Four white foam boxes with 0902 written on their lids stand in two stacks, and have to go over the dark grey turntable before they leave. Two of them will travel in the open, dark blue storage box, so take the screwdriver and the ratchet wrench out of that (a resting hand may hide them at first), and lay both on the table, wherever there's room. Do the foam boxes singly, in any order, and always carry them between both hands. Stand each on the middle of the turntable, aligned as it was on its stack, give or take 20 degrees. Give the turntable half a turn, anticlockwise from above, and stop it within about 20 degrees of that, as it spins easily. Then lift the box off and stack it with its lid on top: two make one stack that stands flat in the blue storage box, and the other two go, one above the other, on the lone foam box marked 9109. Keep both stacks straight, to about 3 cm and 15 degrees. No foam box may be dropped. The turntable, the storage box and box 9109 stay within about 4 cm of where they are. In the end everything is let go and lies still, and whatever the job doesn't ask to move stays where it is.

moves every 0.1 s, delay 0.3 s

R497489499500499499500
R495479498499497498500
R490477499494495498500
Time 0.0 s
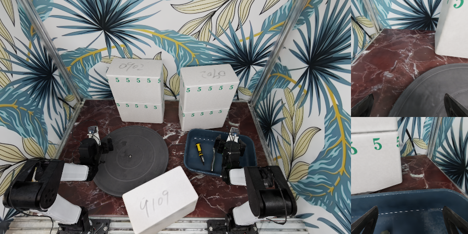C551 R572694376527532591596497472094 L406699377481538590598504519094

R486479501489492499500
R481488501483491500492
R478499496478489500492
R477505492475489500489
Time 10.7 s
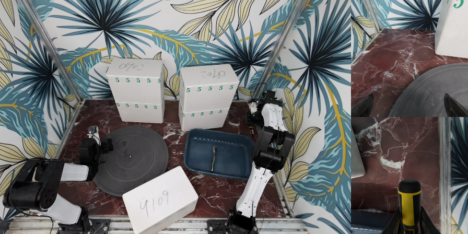C551 R605698399503595531600499493024 L406699377481539590598504518094

R520514519502502500490
R517518517501503500490
R514520517502503500490
R513521520503503500490
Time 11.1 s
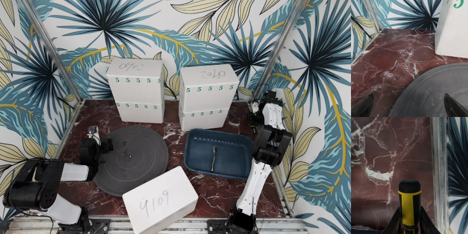C551 R611706405504595530600499491024 L406699377481539590598504518094

R511516516503503500490
R509514510502502500490
R507509507502501499490
R507507506502501499490
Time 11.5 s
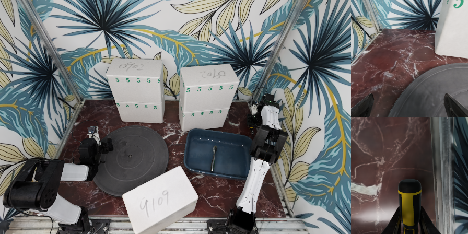C551 R614716409503596528599500490024 L406699377481539590598504518094

R506510504
R505511502
R504514500499500500490
R503517498
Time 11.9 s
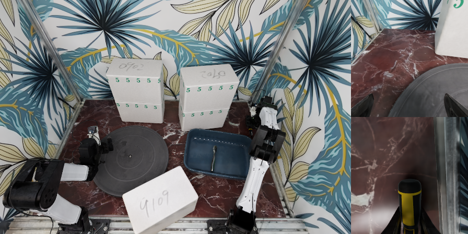C551 R615720411503596528599500489024 L406699377481539590598504518094

R503517497
R503512497
R503506496
R503506496498501501530
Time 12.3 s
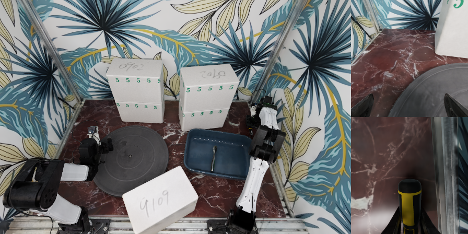C551 R615720412504595530599500489024 L406699377481539590598504518094

R502506495498501501530
R502507495498500501525
R502507495
R502506495
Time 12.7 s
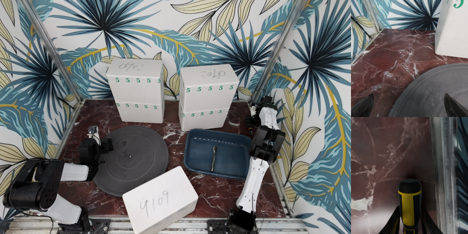C551 R615720412504595530599500489040 L406699377481539590598504518094

R502507495
R502506495
R501506496
R501506496
R502506497
R502505497
R502505497
R502506497
R502505497
R502505497
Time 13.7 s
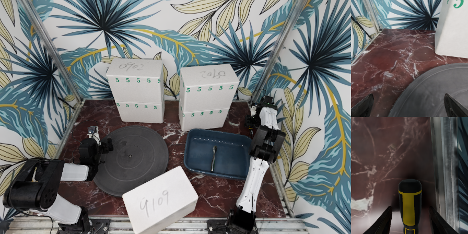C551 R615720412503595530599500489053 L406699377481539590598504518094

R502505497
R501505498
R501505498
R502505498
R502505498
R499488496499502499500
R497471493500503499500
R488456489502505498500
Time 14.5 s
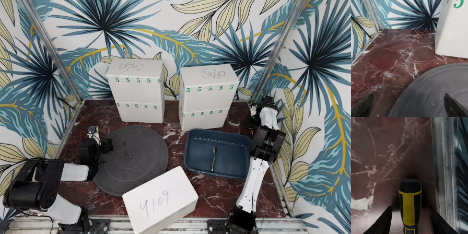C551 R615720412503595530599501489053 L406699377481539590598504518094

R479440485504506497500
R467430476505508497500
R475431491509506496500
R469426495513505495500
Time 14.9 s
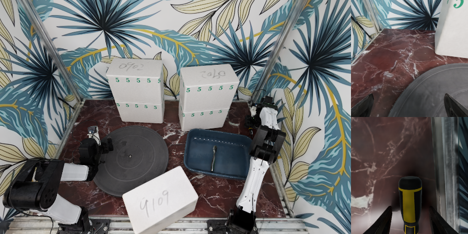C551 R614719409503596527599501488053 L406699377481539590598504518094

R470431496514505495500
R466438485512505496500
R469438488512505496500
R469441489514505496506
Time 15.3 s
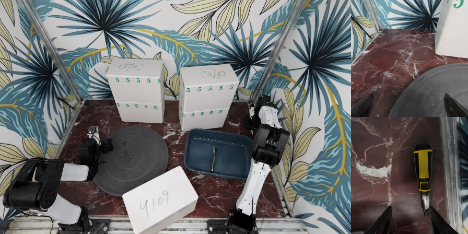C551 R606711400504597524598500482053 L406699377481539590598504518094

R469444488514506496506
R469449485513506496500
R468454486513505496500
R467459486514505496500
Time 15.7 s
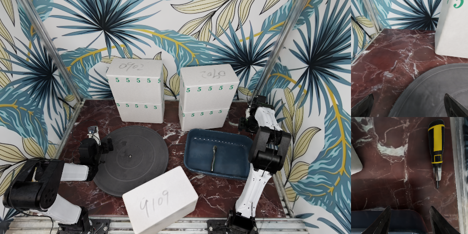C551 R596703391505597523598500479057 L406699377481539590598504518094

R467464485514505496500
R466468486514505497500
R466471488514505497500
R468474490514505497500
